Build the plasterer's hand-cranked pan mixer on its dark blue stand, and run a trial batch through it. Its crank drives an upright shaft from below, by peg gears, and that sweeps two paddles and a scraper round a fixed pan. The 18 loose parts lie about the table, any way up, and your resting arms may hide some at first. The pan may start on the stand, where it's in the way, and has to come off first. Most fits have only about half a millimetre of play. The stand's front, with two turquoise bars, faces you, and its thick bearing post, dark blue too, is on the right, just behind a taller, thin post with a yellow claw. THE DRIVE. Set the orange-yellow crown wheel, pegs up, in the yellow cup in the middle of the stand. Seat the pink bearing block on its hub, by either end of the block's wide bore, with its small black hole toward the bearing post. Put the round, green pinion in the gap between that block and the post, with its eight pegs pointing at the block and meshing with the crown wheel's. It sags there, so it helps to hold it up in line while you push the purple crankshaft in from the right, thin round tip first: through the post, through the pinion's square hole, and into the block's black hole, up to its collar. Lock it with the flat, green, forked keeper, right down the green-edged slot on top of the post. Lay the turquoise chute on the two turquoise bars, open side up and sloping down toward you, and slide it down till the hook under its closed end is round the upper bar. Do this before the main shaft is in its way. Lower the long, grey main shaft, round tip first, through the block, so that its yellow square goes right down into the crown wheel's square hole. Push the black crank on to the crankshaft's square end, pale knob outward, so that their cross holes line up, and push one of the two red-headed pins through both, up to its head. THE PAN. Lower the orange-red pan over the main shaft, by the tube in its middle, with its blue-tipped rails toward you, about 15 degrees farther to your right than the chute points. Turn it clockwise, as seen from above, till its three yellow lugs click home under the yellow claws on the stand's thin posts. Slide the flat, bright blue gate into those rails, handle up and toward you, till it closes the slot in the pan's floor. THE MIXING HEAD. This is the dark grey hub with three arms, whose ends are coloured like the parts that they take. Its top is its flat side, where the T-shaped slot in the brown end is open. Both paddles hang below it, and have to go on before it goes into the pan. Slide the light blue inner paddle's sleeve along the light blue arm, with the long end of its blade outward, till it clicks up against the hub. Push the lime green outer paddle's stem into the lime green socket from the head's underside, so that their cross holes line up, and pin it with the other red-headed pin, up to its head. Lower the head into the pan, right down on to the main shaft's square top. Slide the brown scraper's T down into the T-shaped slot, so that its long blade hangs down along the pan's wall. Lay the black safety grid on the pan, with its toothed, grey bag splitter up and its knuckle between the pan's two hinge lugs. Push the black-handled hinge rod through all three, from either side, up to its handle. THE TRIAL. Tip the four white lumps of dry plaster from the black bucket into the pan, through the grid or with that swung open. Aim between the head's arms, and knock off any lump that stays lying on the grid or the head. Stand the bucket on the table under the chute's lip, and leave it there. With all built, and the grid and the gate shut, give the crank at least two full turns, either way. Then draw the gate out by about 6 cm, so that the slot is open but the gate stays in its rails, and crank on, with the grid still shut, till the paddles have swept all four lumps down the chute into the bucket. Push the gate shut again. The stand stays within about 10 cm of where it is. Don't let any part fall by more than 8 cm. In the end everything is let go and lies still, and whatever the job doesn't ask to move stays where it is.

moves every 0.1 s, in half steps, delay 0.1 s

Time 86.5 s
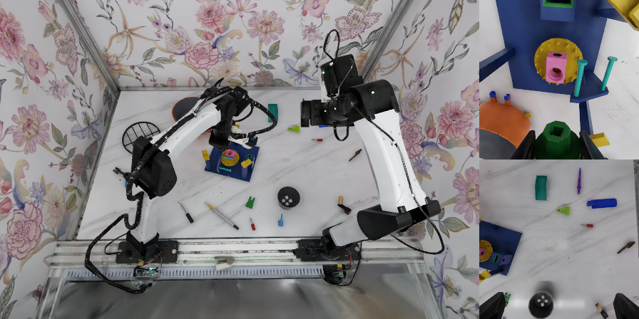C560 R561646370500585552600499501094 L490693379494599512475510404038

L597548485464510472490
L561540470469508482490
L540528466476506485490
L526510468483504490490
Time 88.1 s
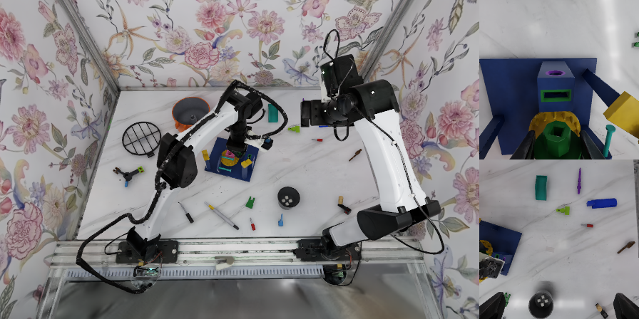C560 R561646370500585552600499501094 L505704376508599491471493405038

L498496502
L498496502
L501496504
L501496504
L501496504
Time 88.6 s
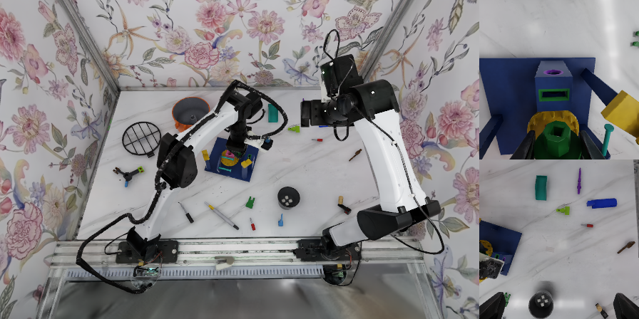C560 R561646370500585552600499501094 L505704376507599490471493405038

hold
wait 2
L498504502500502502490
L497506504498504502490
L496508503496504503490
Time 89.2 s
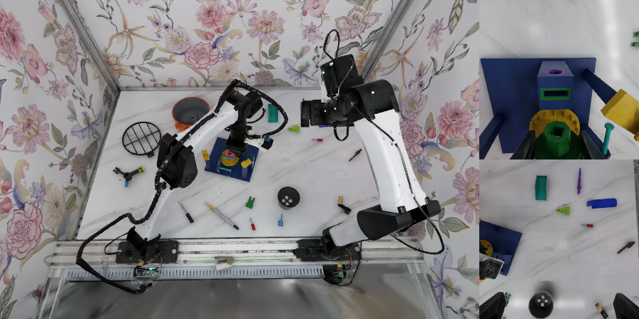C560 R561646370500585552600499501094 L505703376508599491470494405038

L498514502494506503490
L496520499493506505490
L496520499493504505490
L496518497493502505490
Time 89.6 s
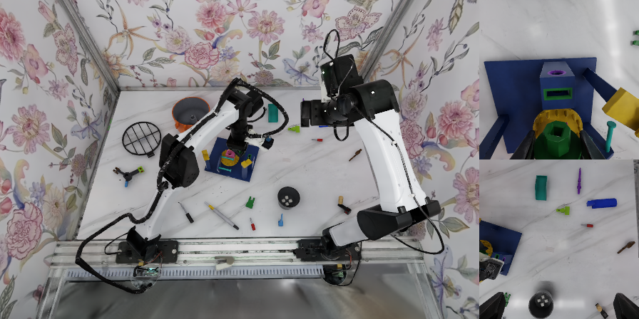C560 R561646370500585552600499501094 L505703377508599491468494406038

L496514497
L496512497
L496514497
L496512499
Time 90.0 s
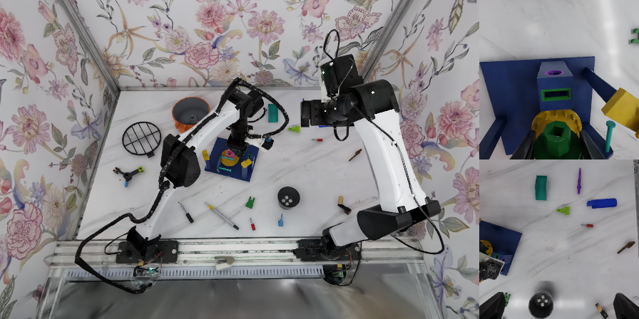C560 R561646370500585552600499501094 L505703377506599489467492406038

L498510500
L498508500
hold
hold
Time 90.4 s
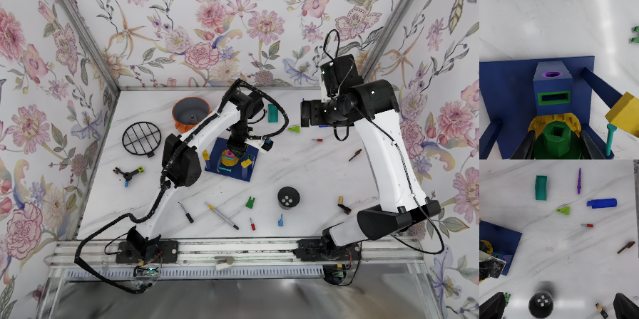C560 R561646370500585552600499501094 L505705376505599487467490406038

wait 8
L502496498
L504496497
L506496497
L506496497
L505496495
L505496495
L505496495
L504496497
L502496498
L502496500
L502496500
L502496500
L502496500
L502496498
hold
hold
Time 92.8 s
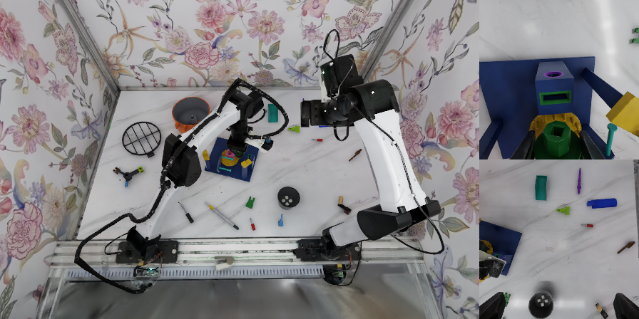C560 R561646370500585552600499501094 L505705377505599488467490406038

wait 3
L498504500
L500508500
L500514500
L500518500
L500520502
L503516504
L507510505505500495490
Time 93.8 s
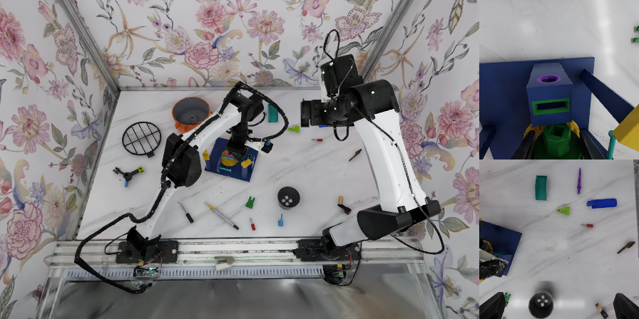C560 R561646370500585552600499501094 L504709376504599485468487406038

L509506505505500495490
L509502505507500495490
L507504505505500495490
L504506503506500497490
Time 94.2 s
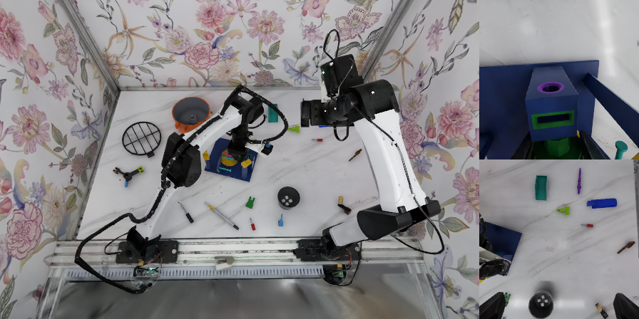C560 R561646370500585552600499501094 L505712376504599486468488406038

L505508505
L505502505
L505496505506500497490
L505496505506502497490
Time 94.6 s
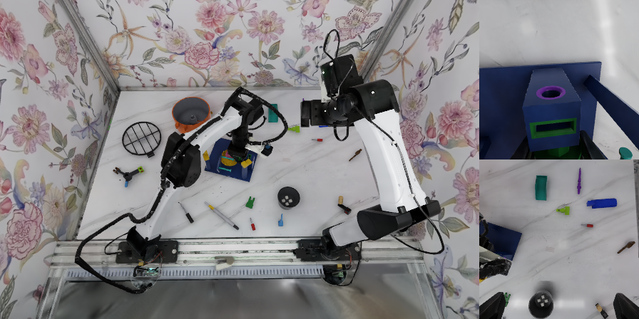C560 R561646370500585552600499501094 L505713376504599486468488406038

L505496505506502497490
L505496505506502497490
L505496505506502497490
L505496505
L503498506
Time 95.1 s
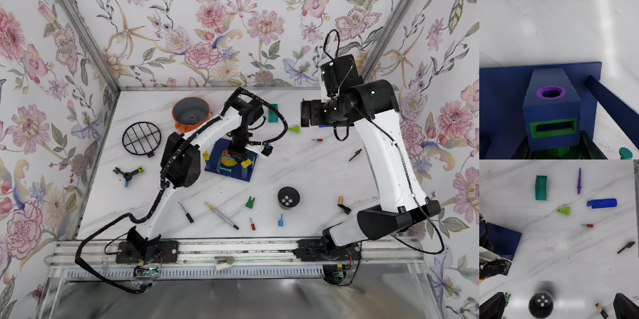C560 R561646370500585552600499501094 L505713376504599486468488406038

L503498504
hold
hold
hold
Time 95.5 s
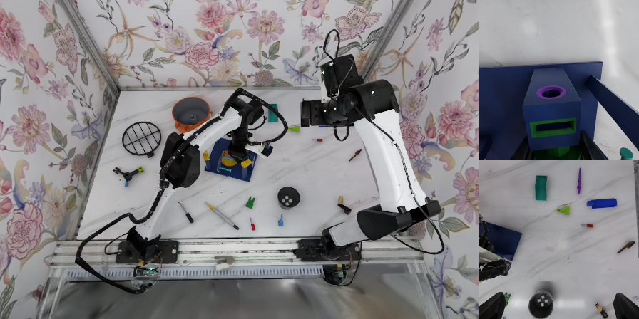C560 R561646370500585552600499501094 L505713376504599487468489406038

L502498502
L503496504
L501496504
L501496504
L501496506
L503496506
L503496506
L503496506
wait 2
L502506500
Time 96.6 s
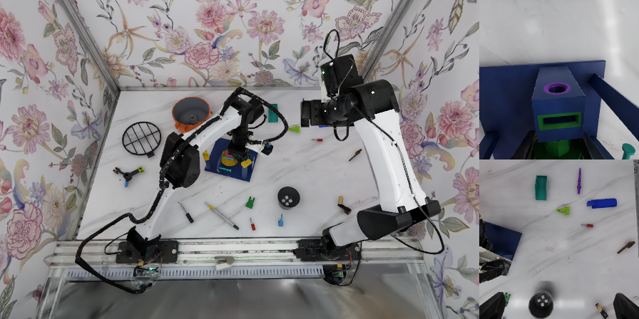C560 R561646370500585552600499501094 L505712377505599489467492406038

L502506498
L502508498
L499508496
L501508496
L499510496
L499512494
L499514494
L499516492
L497516490
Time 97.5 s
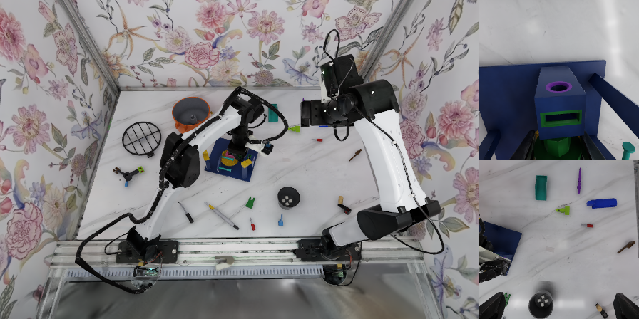C560 R561646370500585552600499501094 L505711377505599490467492406038

L497516490
L497512490
L497508490
L497508492
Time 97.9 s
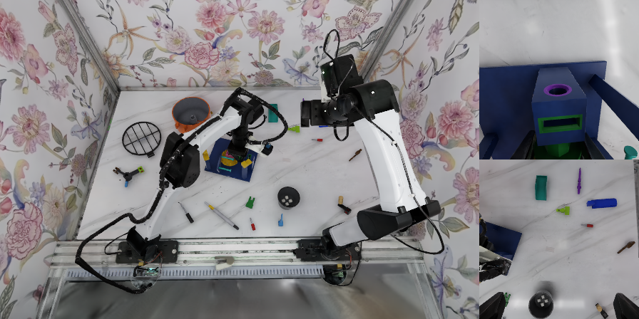C560 R561646370500585552600499501094 L505712377505599489467491406038

L497506492
L497502492
L497502494
L497502494
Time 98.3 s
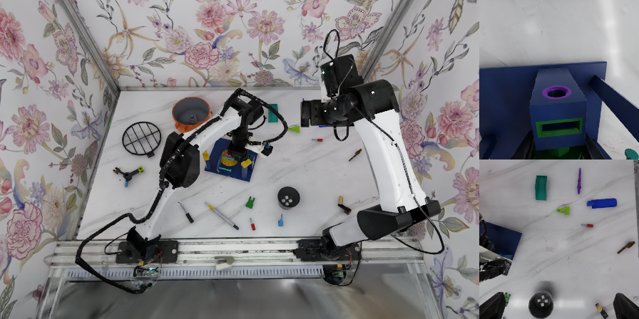C560 R561646370500585552600499501094 L505713377505599489467491406038

L497502494
L497502494
L499502494
L499502496
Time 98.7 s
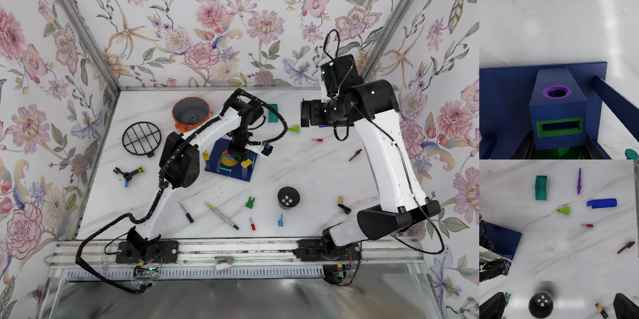C560 R561646370500585552600499501094 L505713377505599489467491406038

L498502498
L496502501
L498502500498498500490
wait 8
R496488513502500502460
R491476525504500503460
R488486560504502501460
R483508587502502500467
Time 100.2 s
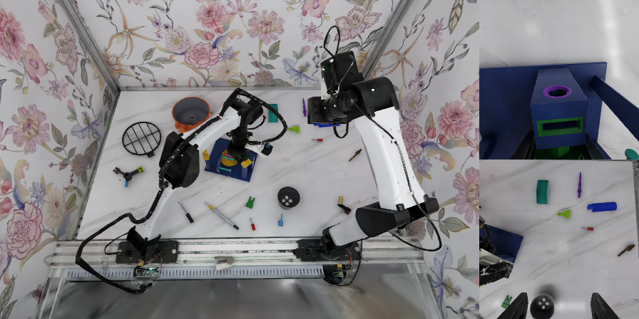C560 R560644373500584554600499501050 L505713377506599489468491406038

R489542612498502498477
R497558631500504498493
R506566636502502498500
R506566636506500497500
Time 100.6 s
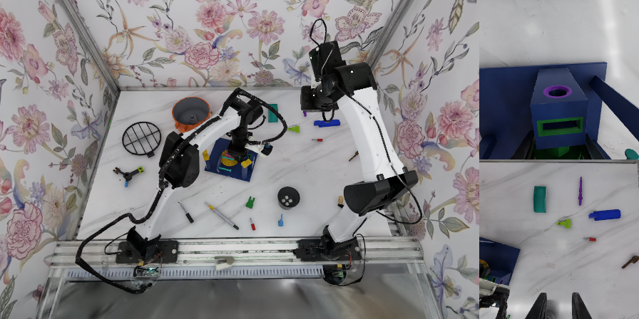C560 R558653389503587550600497499022 L505713377506599488468491406038

R509572630508500499500
R515578625508500499500
R522586618506500499500
R527600613502500500500
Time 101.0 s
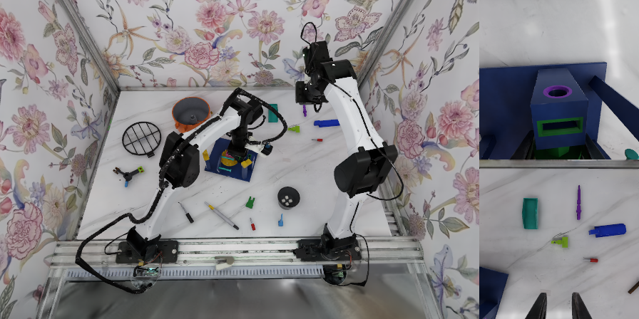C560 R561667407506587549600495497022 L505713377506599488468491406038

R530614603500498498500
R533620597500498498500
R536622586500498498500
R537626582500498500500
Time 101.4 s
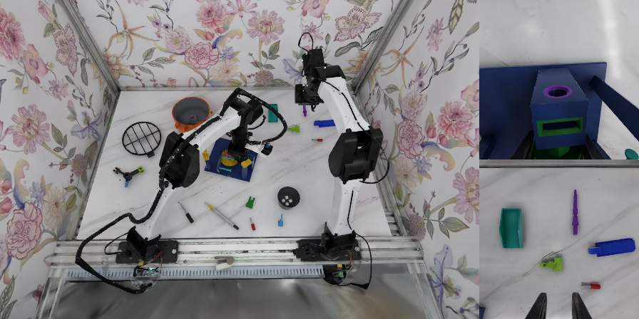C560 R566685422508588546600493495022 L505713377506599488468491406038

R537624570500498500500
R536620560500498500500
R528604547500498500500
R521588540
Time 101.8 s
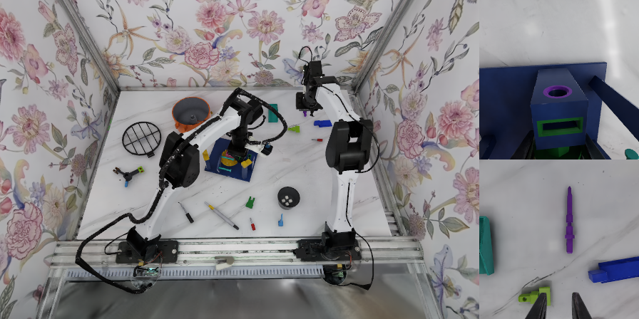C560 R572705431509590543600492494022 L505713377506599488468491406038

R514568530
R511554523
R508536515
R505526507
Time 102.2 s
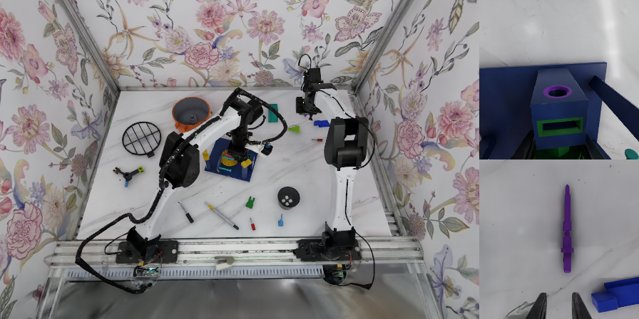C560 R575714435509589544600492495022 L505713377506599488468491406038

R504520503
R504520499
R504520499
R504520497
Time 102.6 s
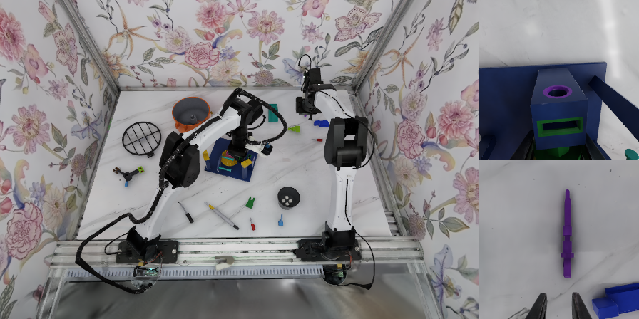C560 R575714436509588546600492495022 L505713377506599488468491406038

R504520497
R502516498
R500508498
R500502500
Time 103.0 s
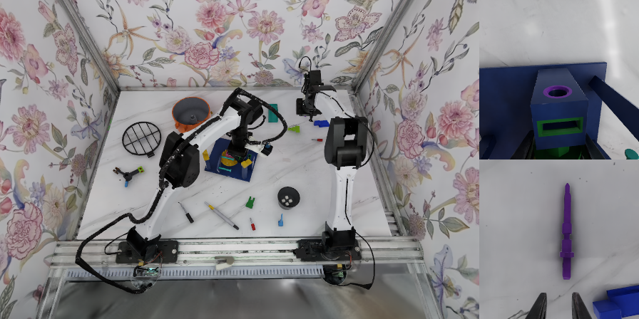C560 R575717436509589544600493495022 L505713377506599488468491406038

hold
hold
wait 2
R510500503502502512511
R521502507501504526511
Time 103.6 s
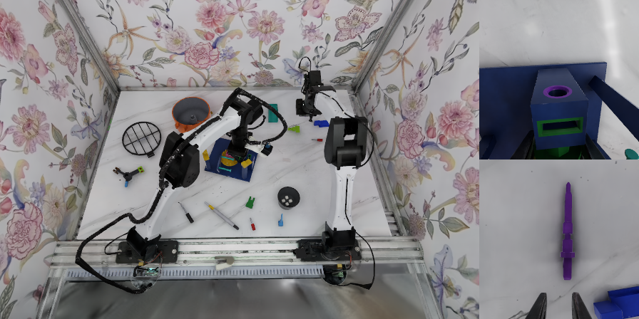C560 R575717436508589544600493496024 L505713377506599488468491406038

R522514513503506524507
R513524519502504518500
R493534523501502510500
R481536525501500506500
